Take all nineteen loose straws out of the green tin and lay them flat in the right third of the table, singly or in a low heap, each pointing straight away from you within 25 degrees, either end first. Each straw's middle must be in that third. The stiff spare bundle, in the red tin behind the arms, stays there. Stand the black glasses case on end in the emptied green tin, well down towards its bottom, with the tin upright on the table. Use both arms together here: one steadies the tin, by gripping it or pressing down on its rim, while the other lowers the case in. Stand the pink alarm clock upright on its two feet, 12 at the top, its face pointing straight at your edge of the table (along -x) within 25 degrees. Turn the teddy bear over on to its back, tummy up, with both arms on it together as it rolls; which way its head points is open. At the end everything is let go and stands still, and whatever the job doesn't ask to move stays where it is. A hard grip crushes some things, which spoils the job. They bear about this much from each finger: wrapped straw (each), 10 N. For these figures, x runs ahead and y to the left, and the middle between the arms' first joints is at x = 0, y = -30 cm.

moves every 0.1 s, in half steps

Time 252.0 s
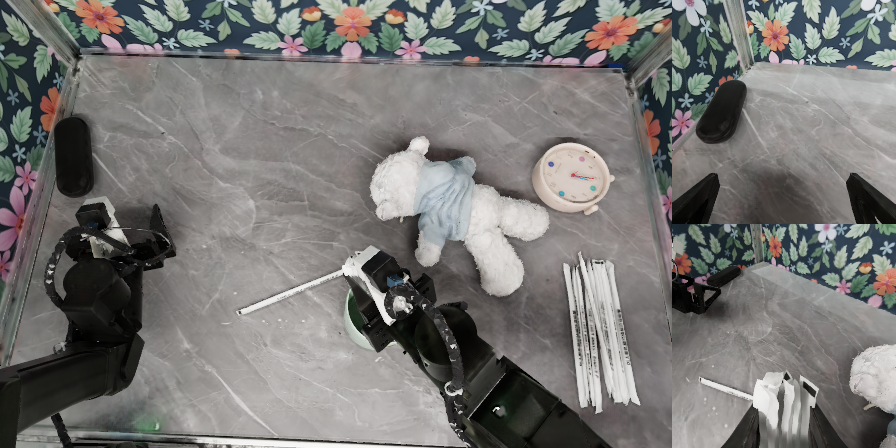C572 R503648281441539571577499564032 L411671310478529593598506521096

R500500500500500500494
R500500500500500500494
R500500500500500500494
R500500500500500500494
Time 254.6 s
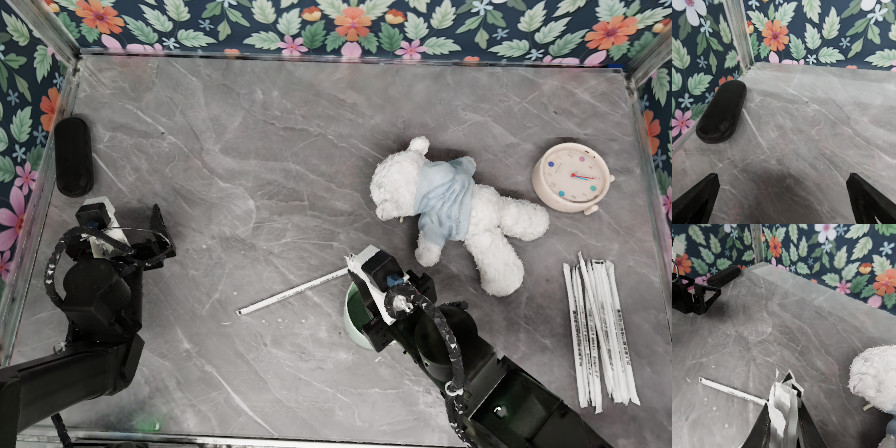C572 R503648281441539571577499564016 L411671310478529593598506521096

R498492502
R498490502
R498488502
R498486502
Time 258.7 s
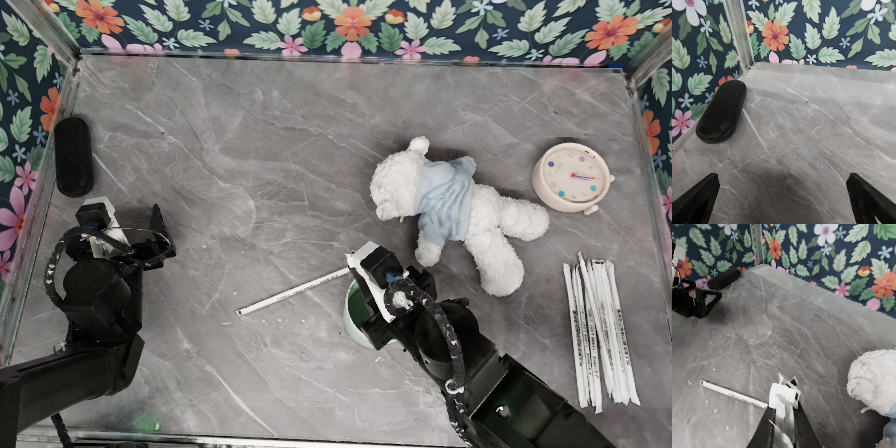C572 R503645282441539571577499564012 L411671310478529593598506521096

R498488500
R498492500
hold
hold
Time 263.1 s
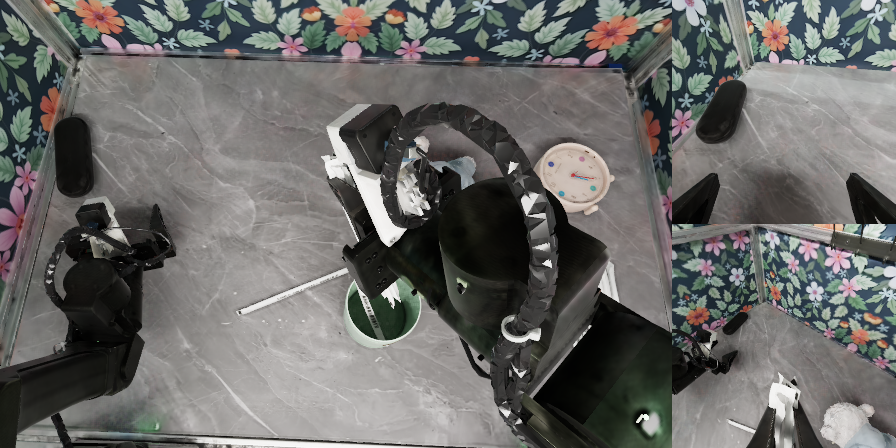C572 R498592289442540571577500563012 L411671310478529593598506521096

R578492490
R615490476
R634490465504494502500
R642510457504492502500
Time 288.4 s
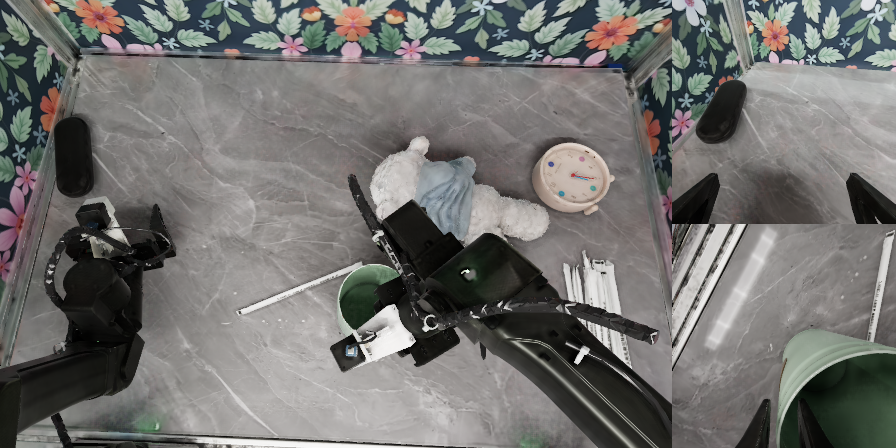C572 R515659259471594482453502588021 L411671310478529593598506521096

R504494498504500502479
R502498500502500500479
R500502500500500500492
hold
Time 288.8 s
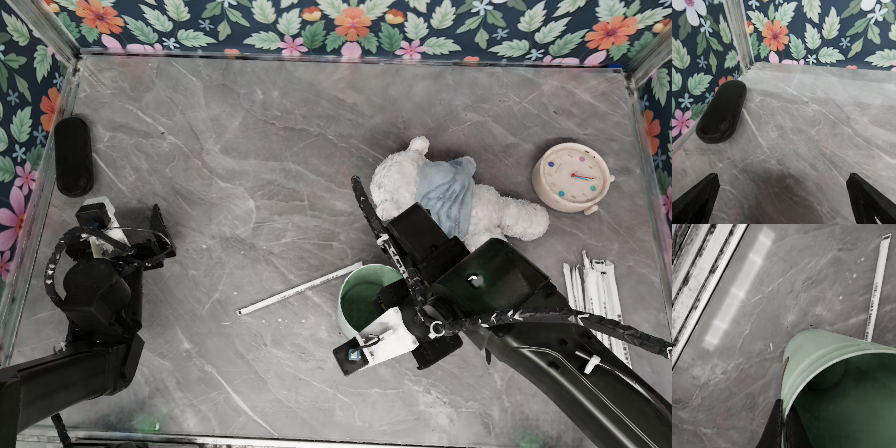C572 R515658259470594483453501588004 L411671310478529593598506521096

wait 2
R502502498
R504502496
R507502488
R511502479
R514500469
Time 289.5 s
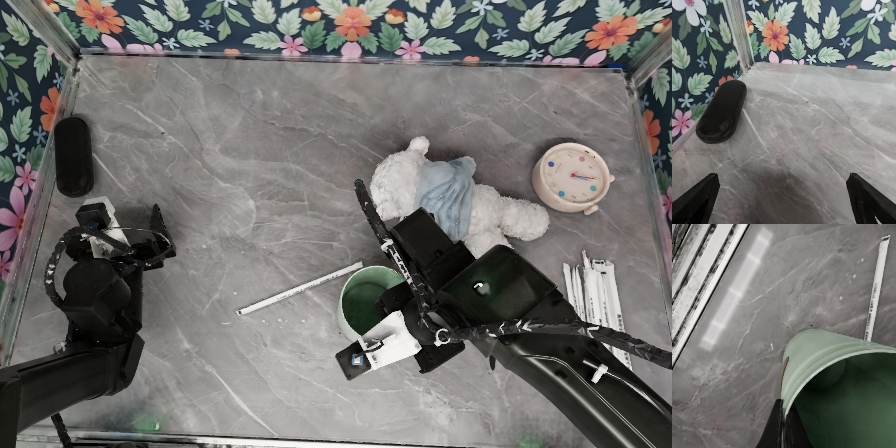C572 R516658257469594485453499588004 L411671310478529593598506521096

R518500461
R520500461
R520498463
R518498469
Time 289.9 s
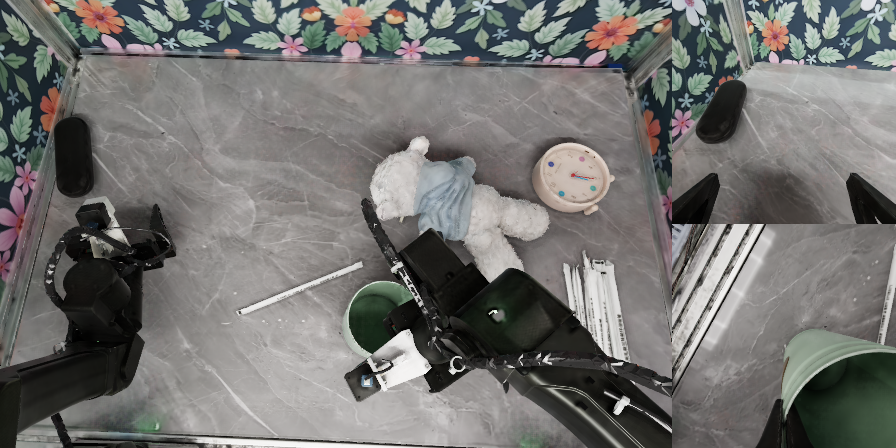C572 R518658252469594484453499588004 L411671310478529593598506521096

R515498473
R511498479
R509498484
R505498490
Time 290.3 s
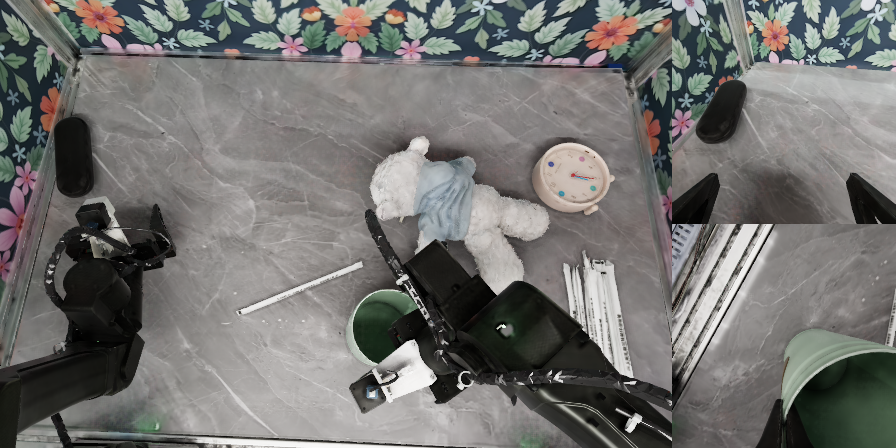C572 R519658250470594484453500588004 L411671310478529593598506521096

R506498492
R504498494
R504498494
R504498494
R504498496
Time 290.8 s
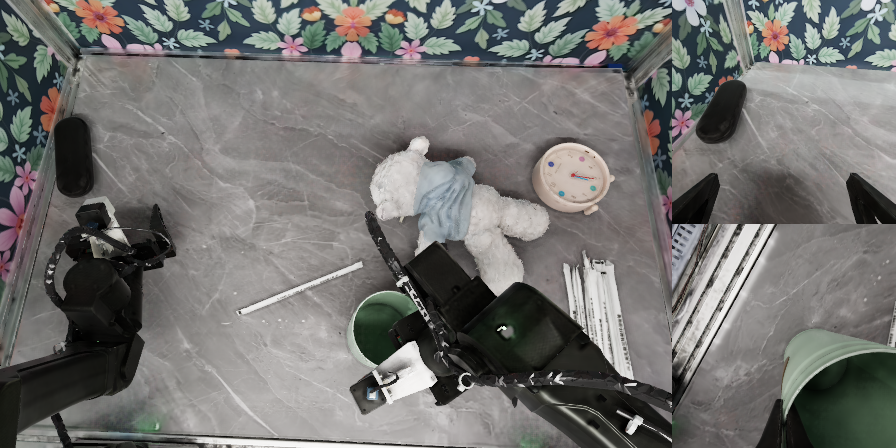C572 R519658249470594484453500588004 L411671310478529593598506521096

R504498498498500498525
R502498500500500498525
R502498500500500500519
hold
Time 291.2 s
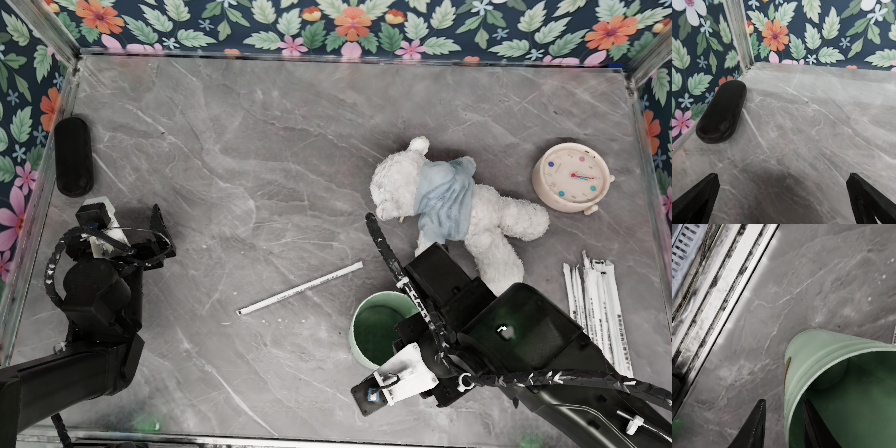C572 R520658248471594483453501588027 L411671310478529593598506521096

hold
hold
R498488502
R498478502
R498456504
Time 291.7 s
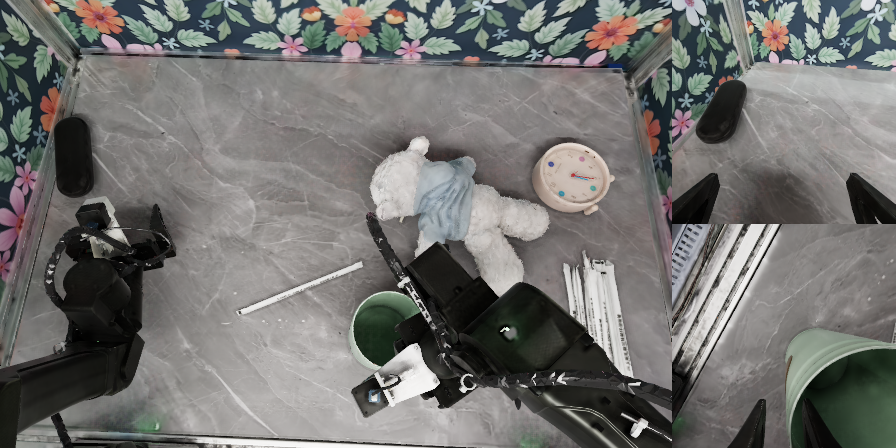C572 R520656248471594483453501588027 L411671310478529593598506521096

R498438504
R500436502
R502442498
R506462494496500496500
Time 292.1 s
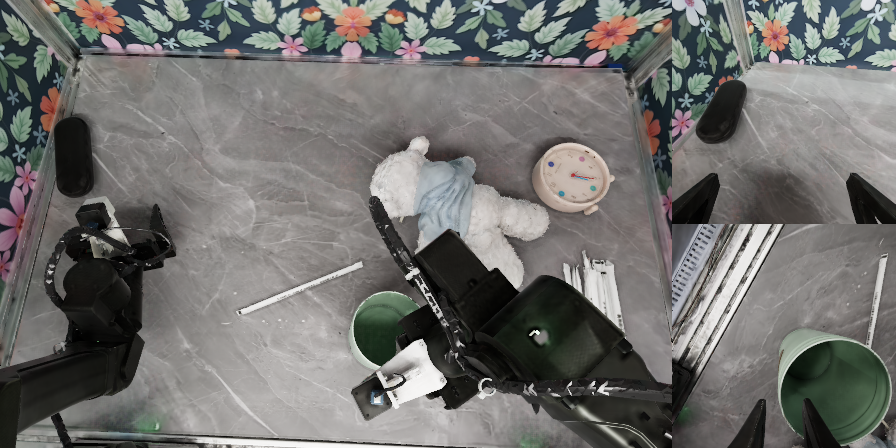C572 R519646249469594486453498588027 L411671310478529593598506521096

R506476496496500494500
R504494496494500494500
R502500500496500496500
R498506502
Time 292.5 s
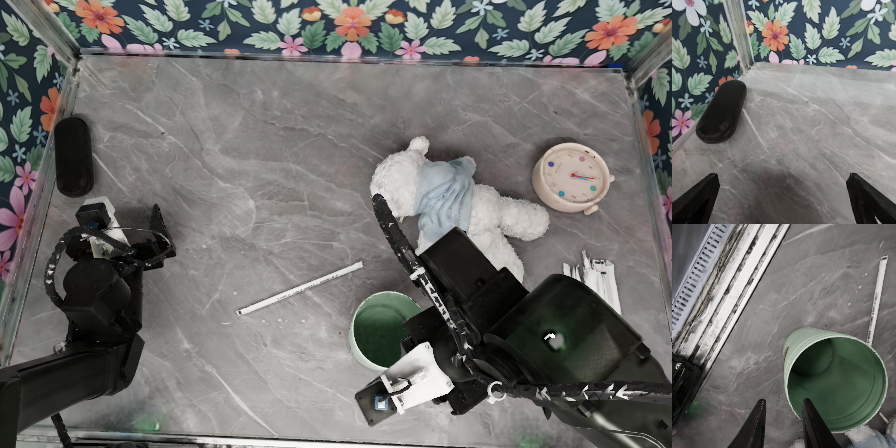C572 R520643248470594484453500588027 L411671310478529593598506521096

R496506504
R496506506
R496506506
R496504506
R498502504
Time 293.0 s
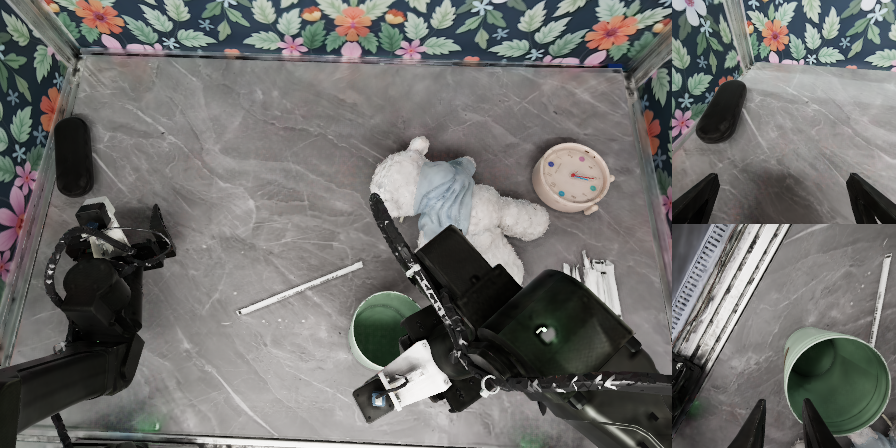C572 R520644248470594483453501588028 L411671310478529593598506521096

hold
hold
hold
R481498515500506500500
R459500526500512500500
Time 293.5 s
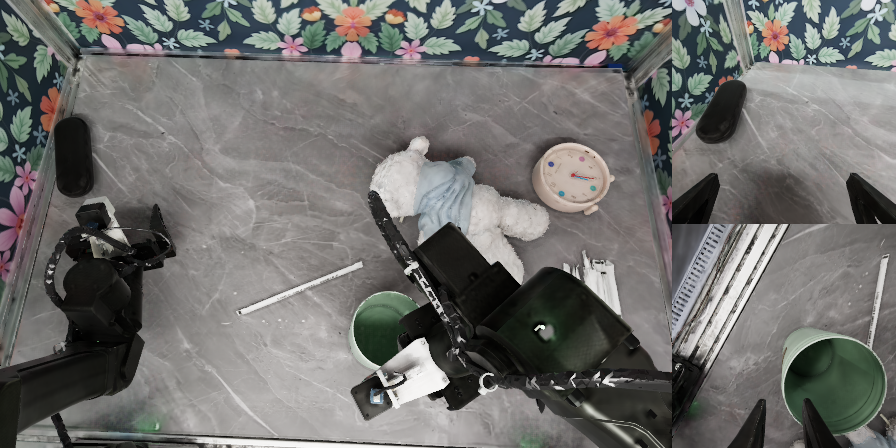C572 R518644250470594484454501589028 L411671310478529593598506521096

R422482544500518500500
R395468553502522498500
R377482566507526488500
R381510568509530474500
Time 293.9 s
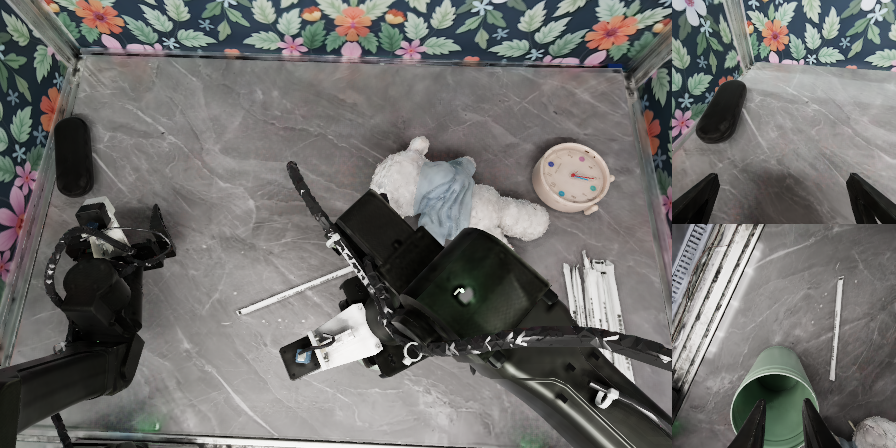C572 R500639259469594488460498592028 L411671310478529593598506521096

R407562567508530462500
R427598570508528458500
R455622570512522455500
R464626574514516459500
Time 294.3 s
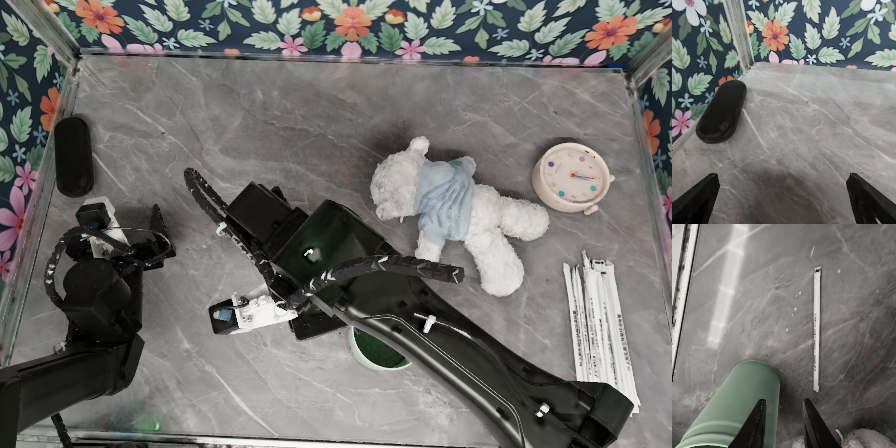C572 R486654269487599493469503595028 L411671310478529593598506521096

R472630573513506471500
R476630573511496481500
R485624559510490492500
R486616551508484498500
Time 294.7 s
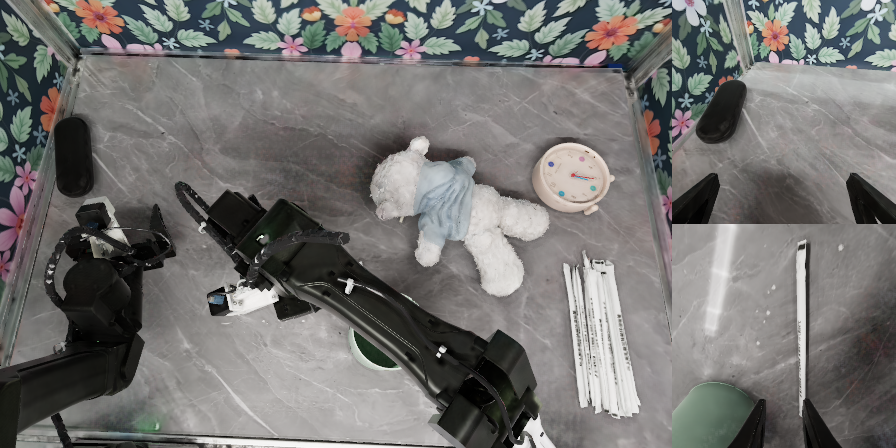C572 R482674277498600495468504595028 L411671310478529593598506521096

R494590538508484502500
R495570528506488502500
R499546518504492500500
R499530514504494500500
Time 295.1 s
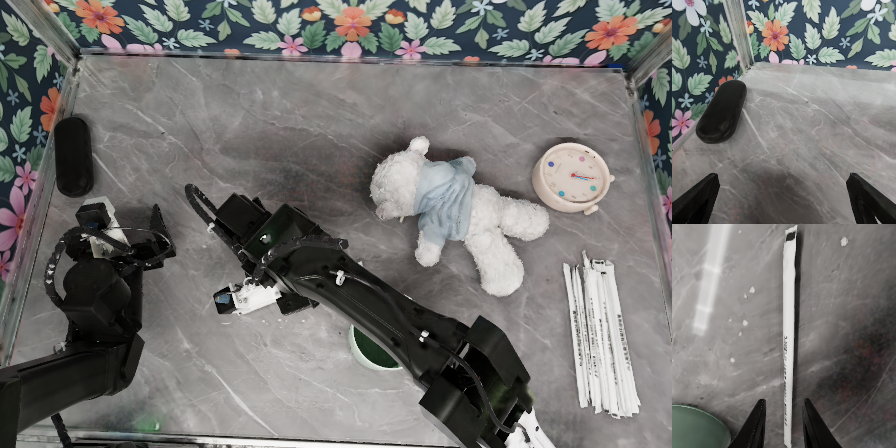C572 R480682280497600497464501593028 L411671310478529593598506521096

R504522510
R508522508
R510522505
R512522503
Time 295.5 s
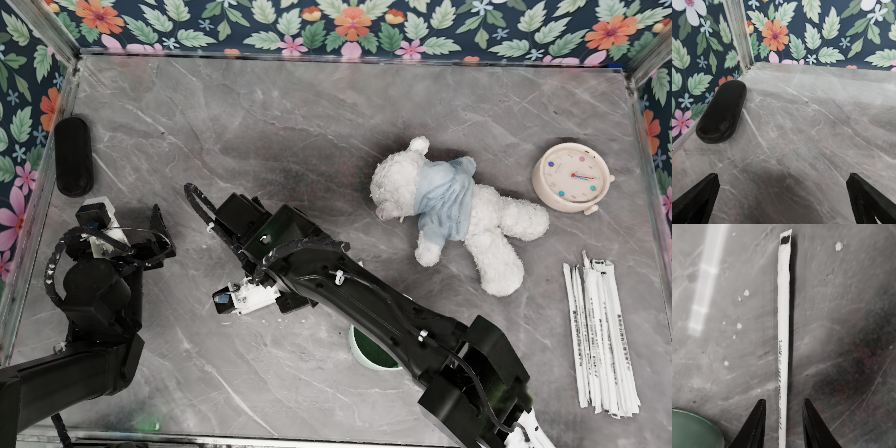C572 R480683281496600498462500593028 L411671310478529593598506521096

R512518503
R508514504
R504508502
hold
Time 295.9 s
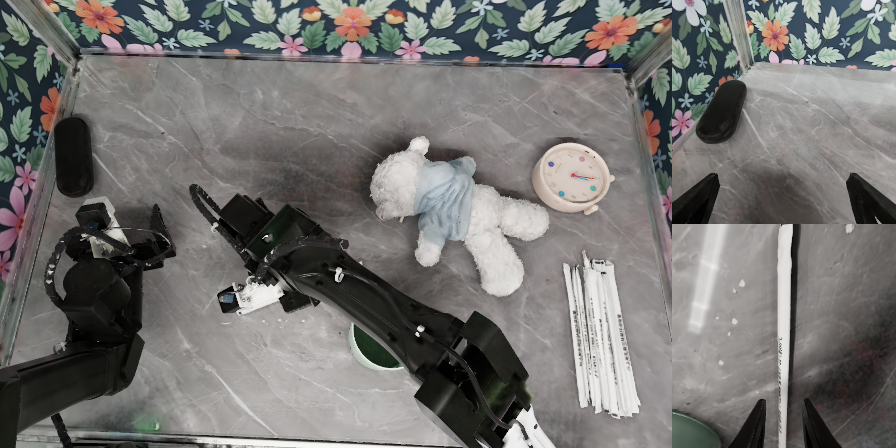C572 R481685281498600498462501593028 L411671310478529593598506521096

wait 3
R500502498
R500506498
R500510500
R498512500
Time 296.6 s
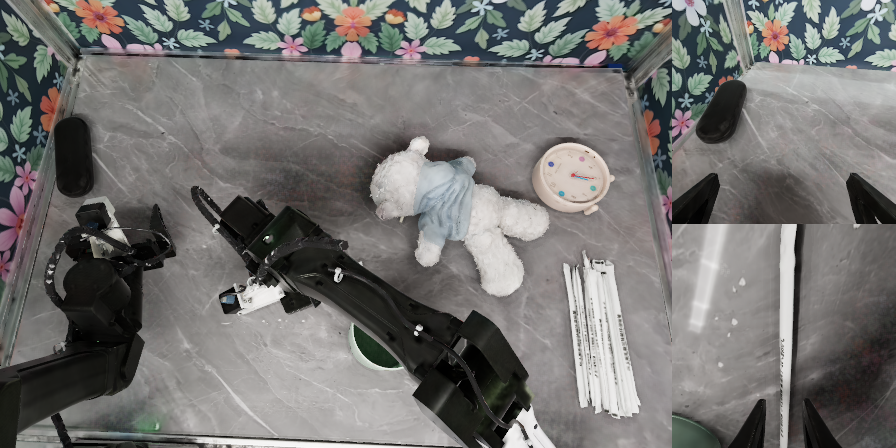C572 R481686281498600498462501593028 L411671310478529593598506521096

R498512502
R496516502
R496518502
R496516500
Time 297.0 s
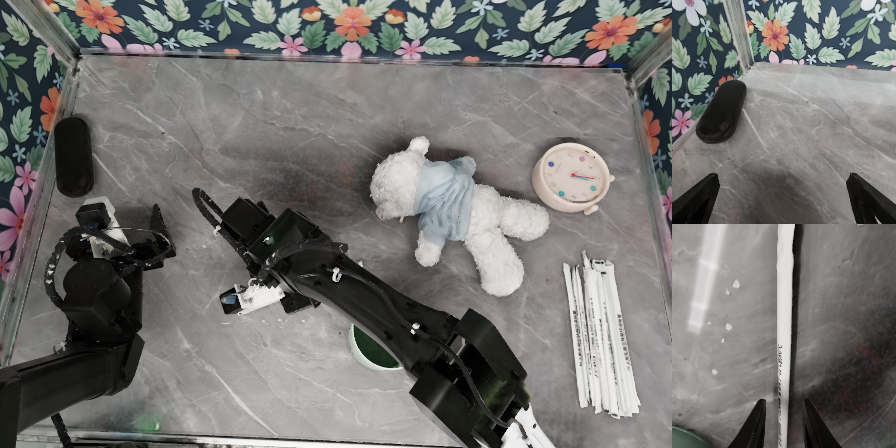C572 R481689281498600498462501593028 L411671310478529593598506521096

R498518500
R498516502
R498512502
R498514500
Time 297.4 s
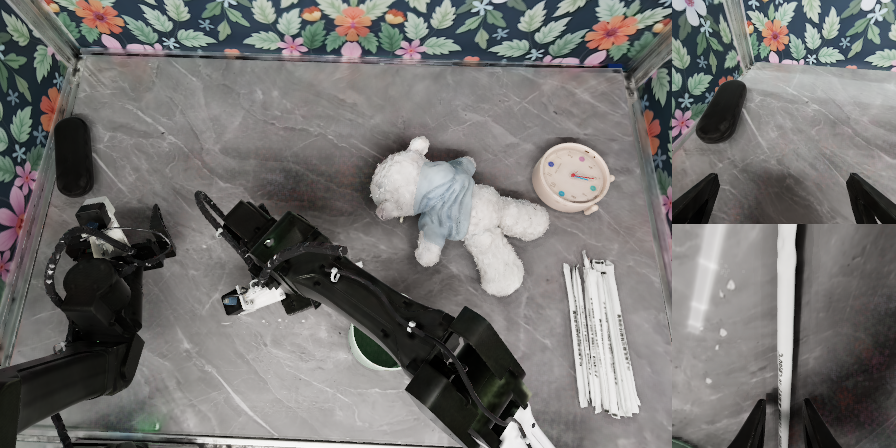C572 R481691281498600498462501593028 L411671310478529593598506521096

R498516500
R498514500
R498516502
R500500500
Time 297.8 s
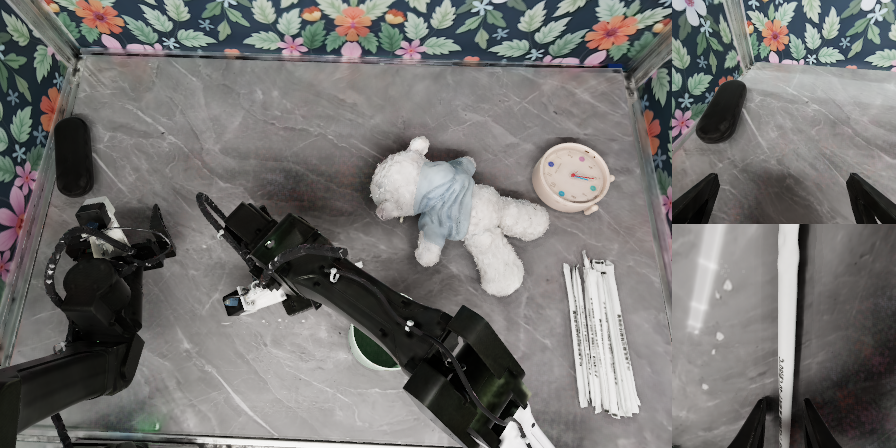C572 R481692281498600498462501593028 L411671310478529593598506521096

hold
R502498498
R500496500
R500494500
R500492500
R500490498
R500488498
R500490498
R500488498500500500479
R500488498500500500479
R500490500500500500489
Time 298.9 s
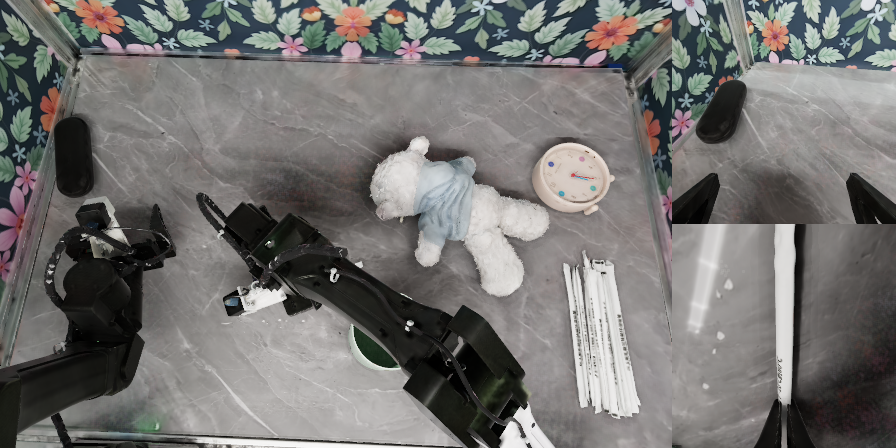C572 R481692281498600498462502593006 L411671310478529593598506521096

R500490500
R498490502
R498490500
R496490502
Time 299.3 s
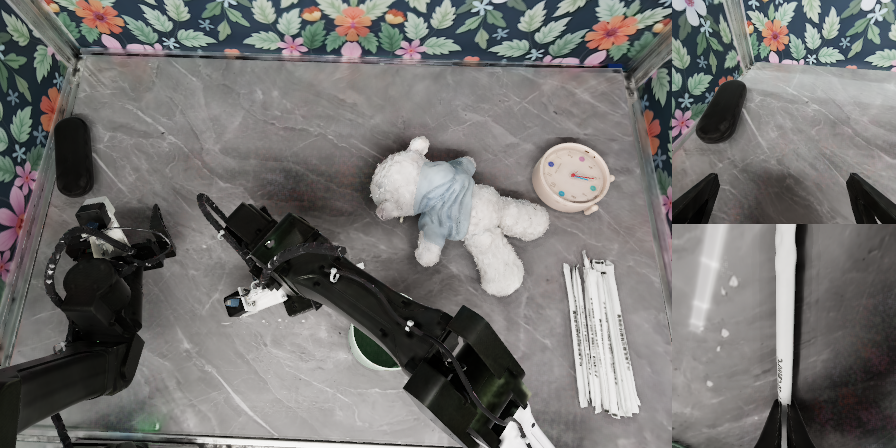C572 R482692280499600497462503593006 L411671310478529593598506521096

R496490504
R496492504
R496494504
R498496502
R498496502
R498496502
R498496500
R498496502
R498496502
R498496502
R498496500
R498496500
R498496502
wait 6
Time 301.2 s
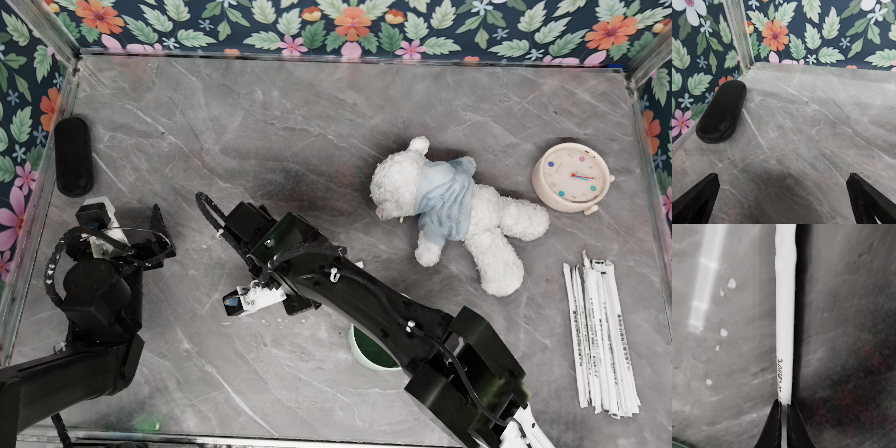C572 R481691281498600498462502593006 L411671310478529593598506521096

hold
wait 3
R500486500
R500470500
R502438500
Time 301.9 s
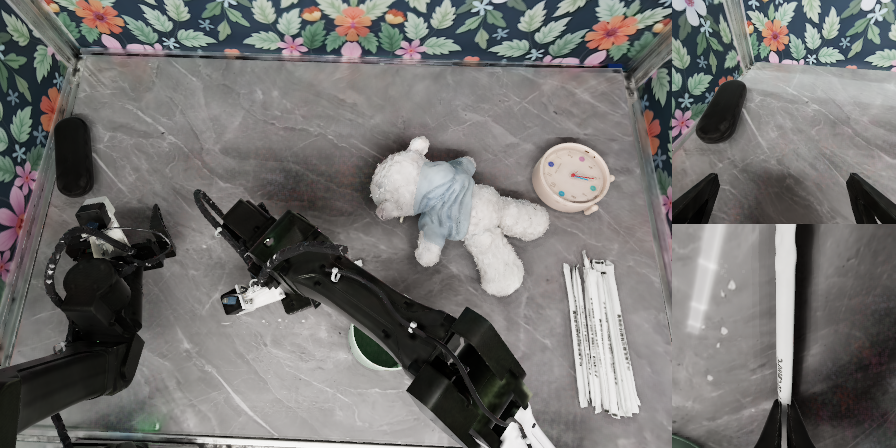C572 R481689281498600498462501593006 L411671310478529593598506521096

R506412498500500502500
R520380499504498506500
R536362500506494508500
R564360507508494508500
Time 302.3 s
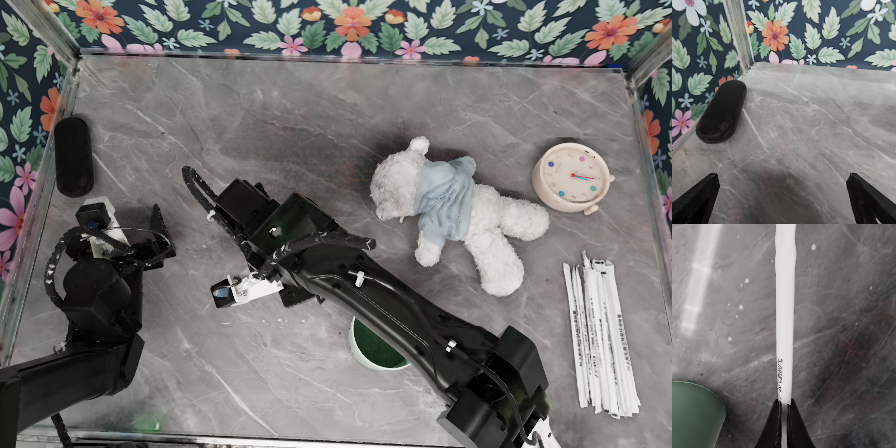C572 R482669283491600504462493592006 L411671310478529593598506521096

R585368516510492509500
R611394517506512510500
R627420514502530510500
R636450501498550510500
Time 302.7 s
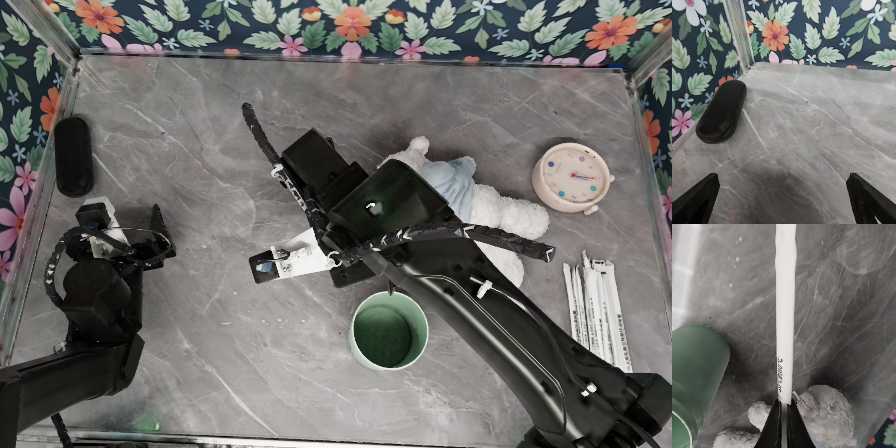C572 R500648287485598514471482594006 L411671310478529593598506521096

R634466495495564512500
R629482482495572516500
R625488478495576518500
R622504466495580518500
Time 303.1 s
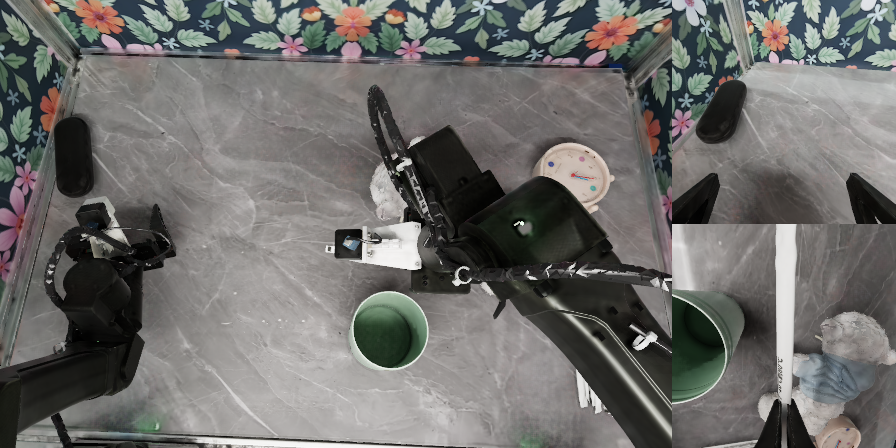C572 R525641284485597519508482598006 L411671310478529593598506521096

R620510460495582518500
R618524452493582516500
R618532448491582514500
R620544448491582512500
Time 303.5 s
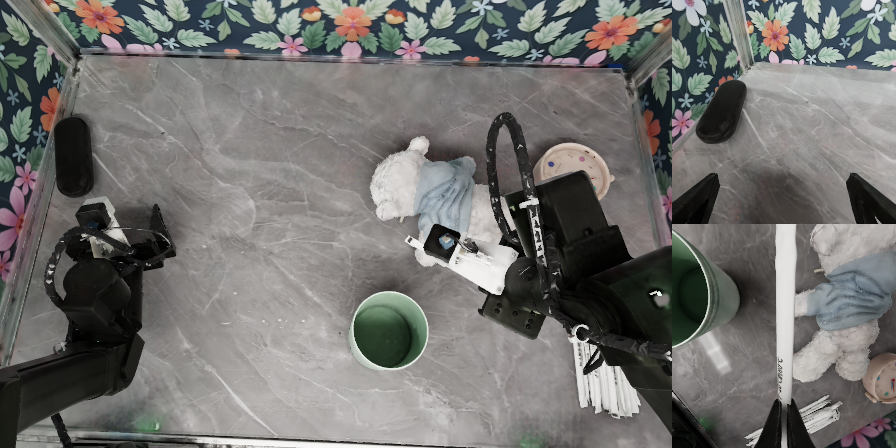C572 R547642274488596525549484586006 L411671310478529593598506521096

R619552446489582511500
R622562450488582509500
R622568456486580507500
R622580464484578507500
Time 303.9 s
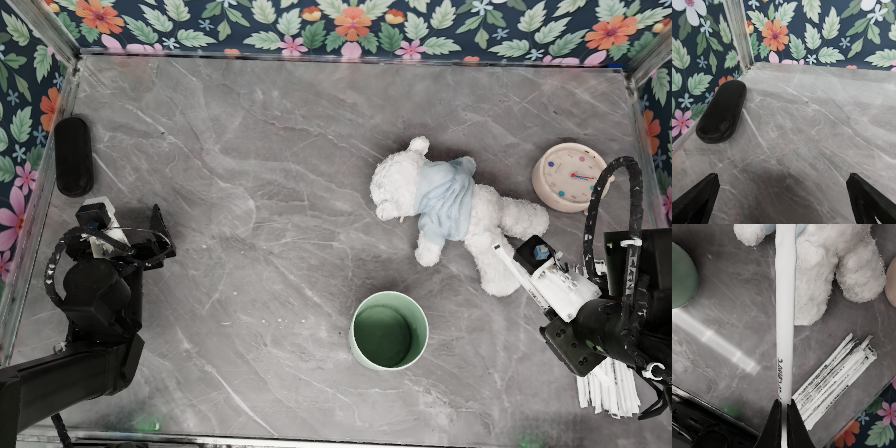C572 R570650264497597524582489556006 L411671310478529593598506521096

R621586472484576505500
R613594482482574507500
R608596491484574507500
R598610503480566509500
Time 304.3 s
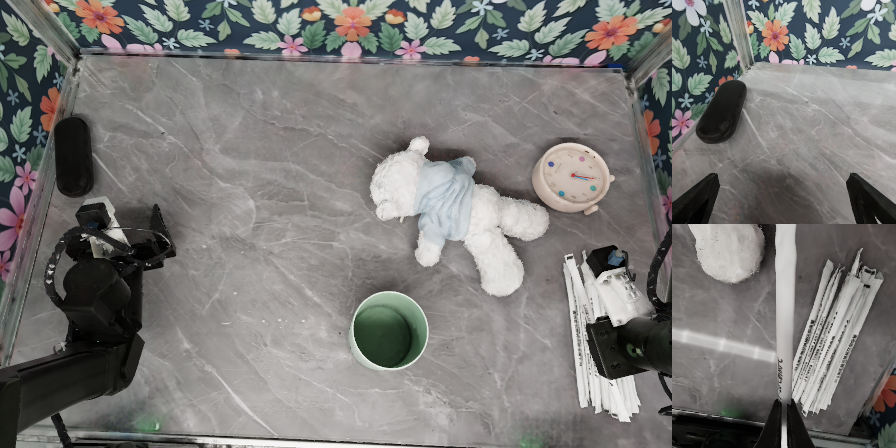C572 R589662259503599515598495518006 L411671310478529593598506521096

R590624508479558511500
R561620511480538509500
R539610510484522507500
R516586509492510502500
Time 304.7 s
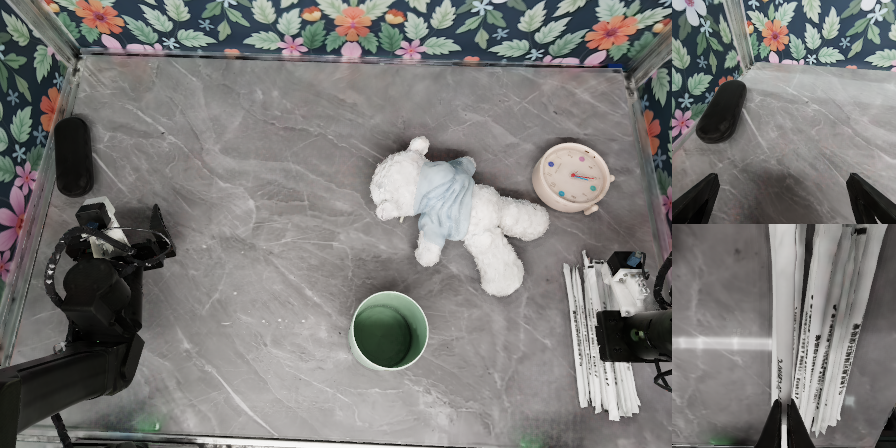C572 R598678259500600504600500498006 L411671310478529593598506521096

R508570506496504502500
R504556502
R502548498
R500542496494502502500
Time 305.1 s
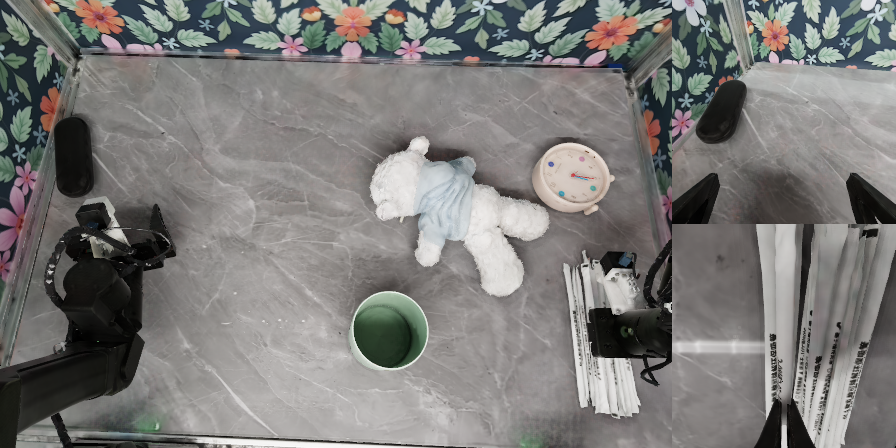C572 R599683261501600506600499498006 L411671310478529593598506521096

R498538492492502502500
R496532490492502504515
R495530488490502504515
R495528486490502504510
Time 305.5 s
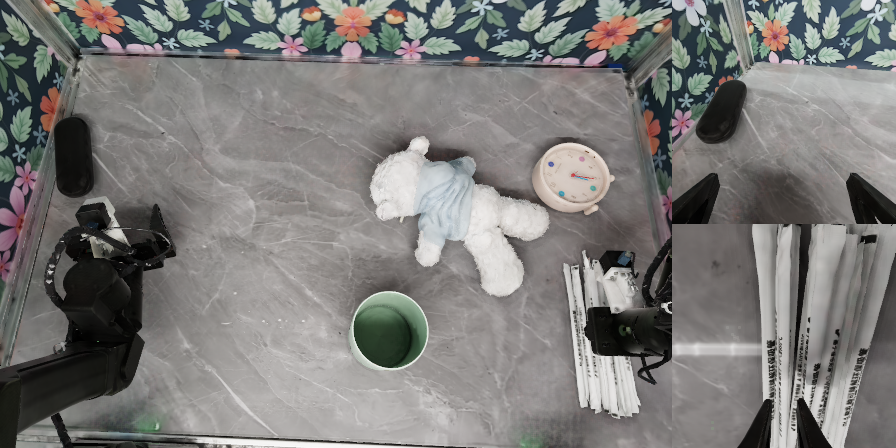C572 R600684262501600507600499498019 L411671310478529593598506521096

R493528486490502504500
R493526486490502504500
R493522486492502504500
R496514490
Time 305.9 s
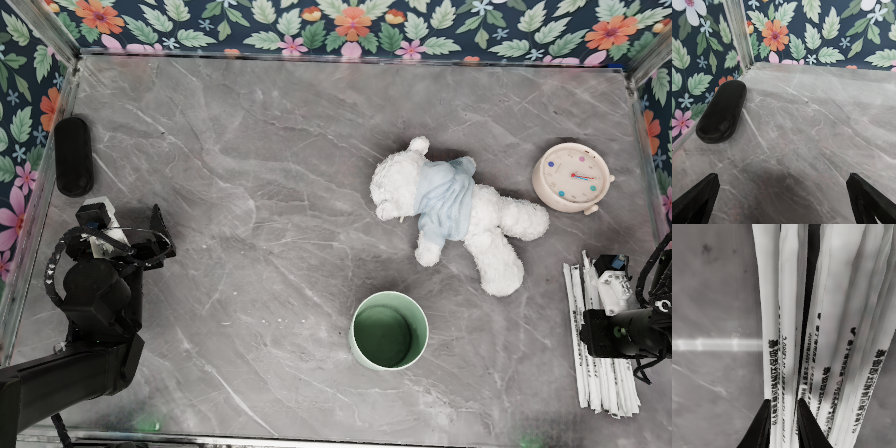C572 R599687260499600503600501497020 L411671310478529593598506521096

R500506496
hold
hold
hold
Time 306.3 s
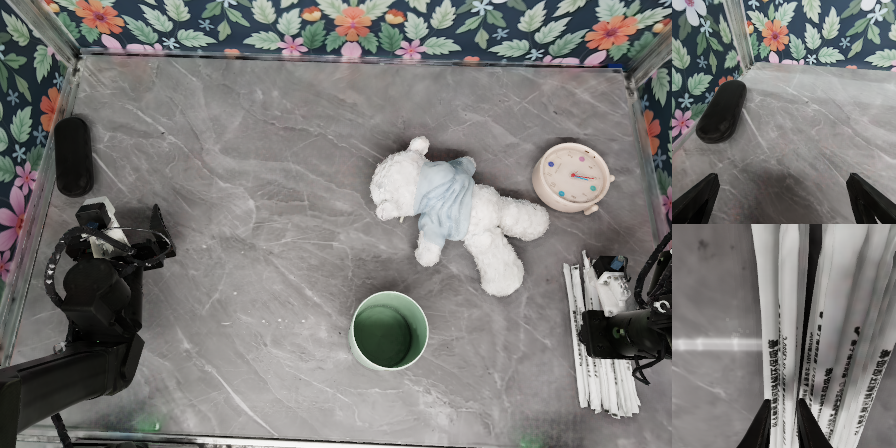C572 R599687260499600503600501497020 L411671310478529593598506521096

hold
R500482500 L524498497
R500464500 L548496494
R500432504508496502500 L589486486502502500500
R500404508518492501500 L615478480
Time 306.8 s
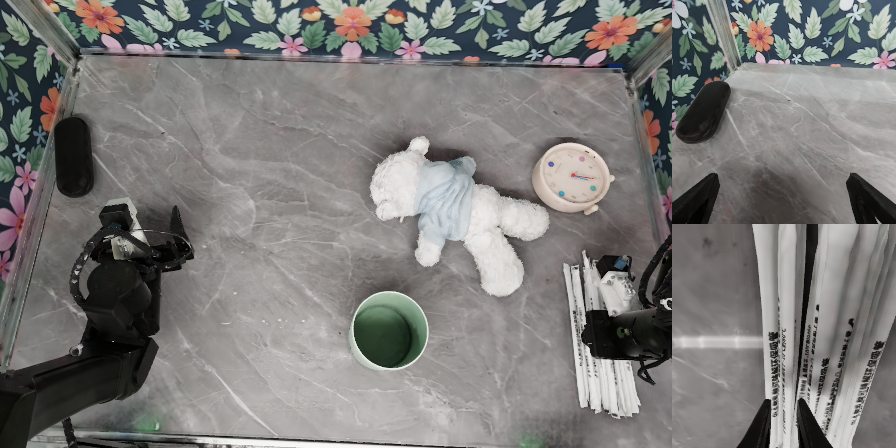C572 R599684260499600503600501496020 L422670309483529594598507516096

R487404513540482506500 L621468480496498498500
R471420515555470511500 L613464482488496499500
R449450519561462517527 L594464489474500501500
R431472525565458519527 L584476488460506504500
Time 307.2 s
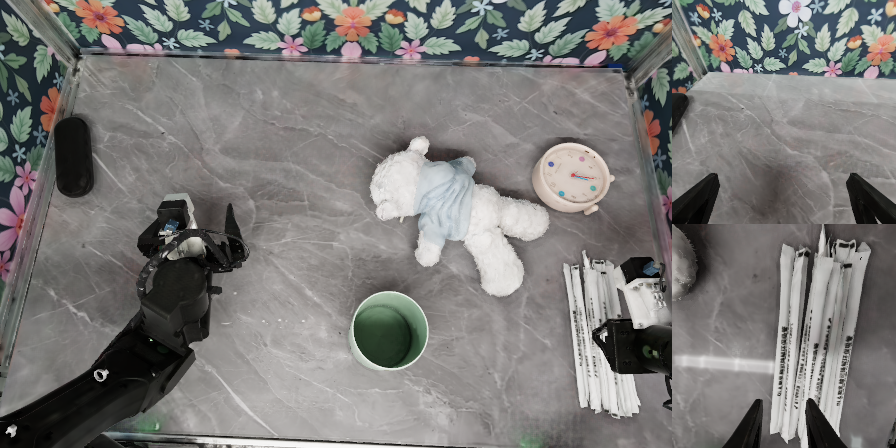C572 R597673260494596526600504505039 L446661308491530595600504508096

R420488542571454519538 L589492486442514509492
R419490556577454516524 L599502481432520511492
R417492570583456516536 L617506474425528514490
R418492578585456514524 L623512470419534516495
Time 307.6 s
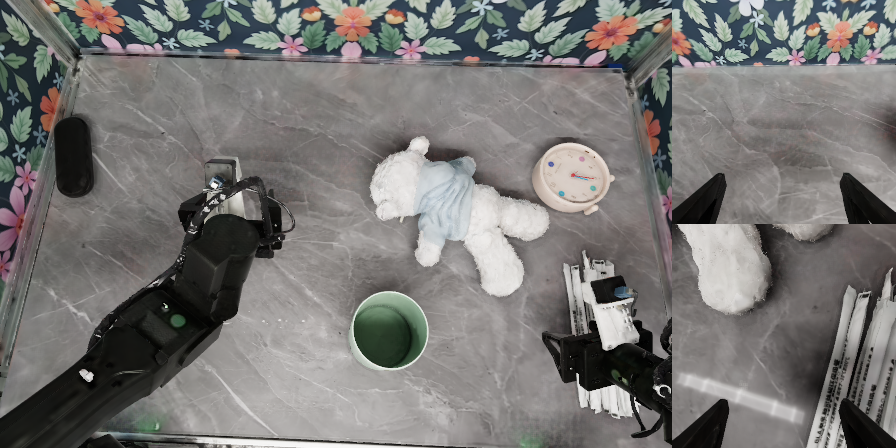C572 R585678263478584550597511524086 L466651311503550587600504494085

R422490584587458512515 L624528460415536518493
R426484588587458510500 L622532452413538518495
R442474587582464508500 L613534442415536518493
R454466584578468508500 L607532437417536516495
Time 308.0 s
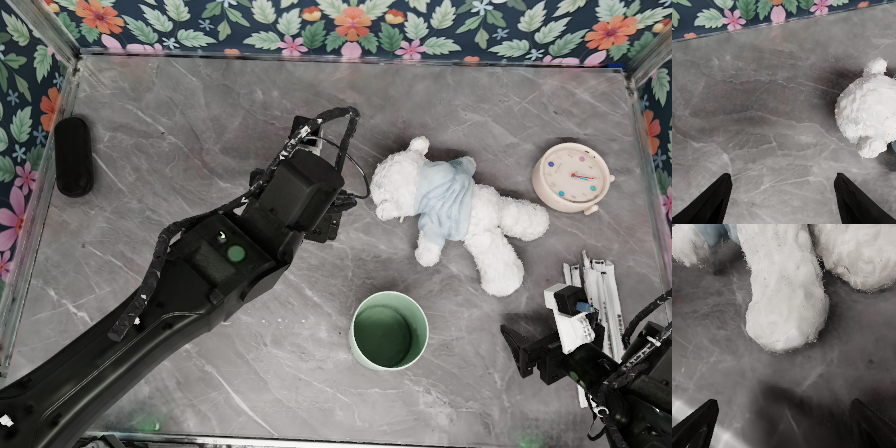C572 R573685269463565567590509542094 L490648311516575564596503473076

R468456578572474504500 L605534427431528515493
R473450571566478503500 L606536419441522515495
R483444559558482499500 L610544408457512514500
R486444549548484498500 L614546408469504514500
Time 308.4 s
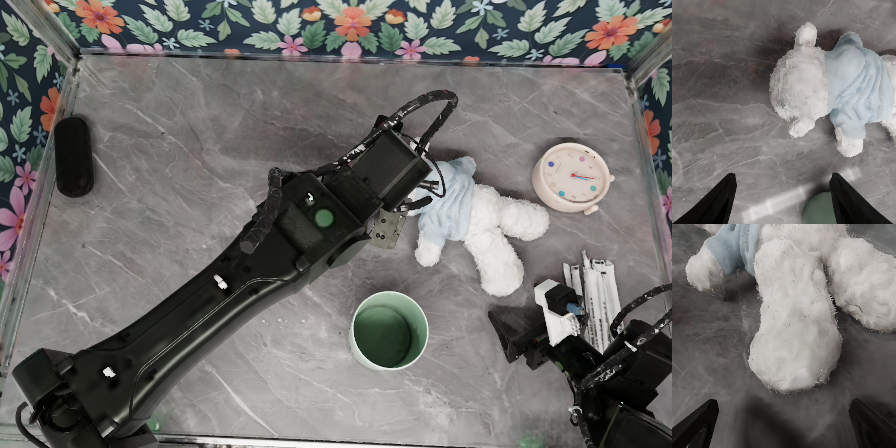C572 R570686276456549575587504549094 L512650304521588543592498460071

R492446534538488496500 L604562411479496513500
R491456524528488497500 L600572421485490513500
R489466515520490497500 L571590446489486515500
R488476509514492499500 L551596471493486514500
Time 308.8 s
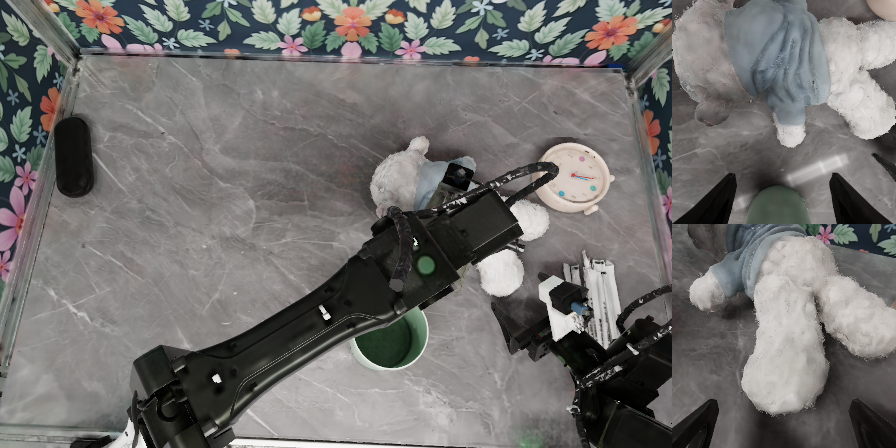C572 R571682279455542579586498550094 L532660291520591537591497458071

R488480509512492499500 L516584493495486512500
R488482507510492500500 L500562506498488510500
R490486504508494500500 L495530512500490506500
R494490502504496500500 L493518510502492506500
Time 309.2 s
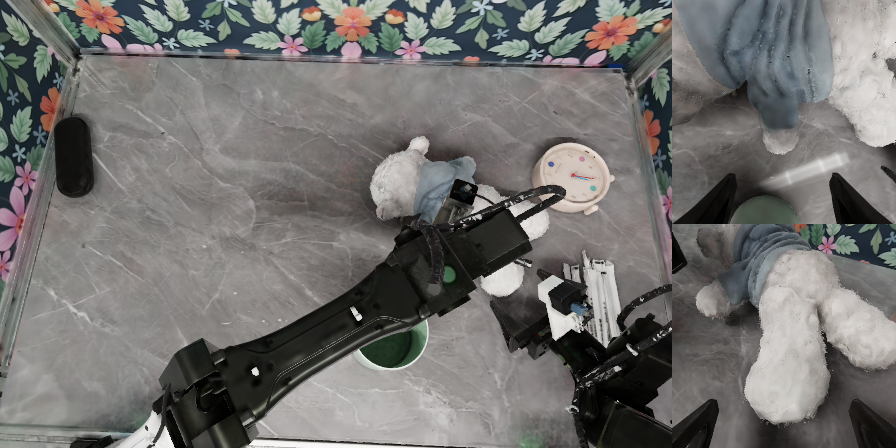C572 R569681280453539579585496553094 L534667290517592535592498461071

R496494502 L490520506500494506500
R498496500 L490518506500494506500
L490516506500494506500
R502496502 L488518505500496508500
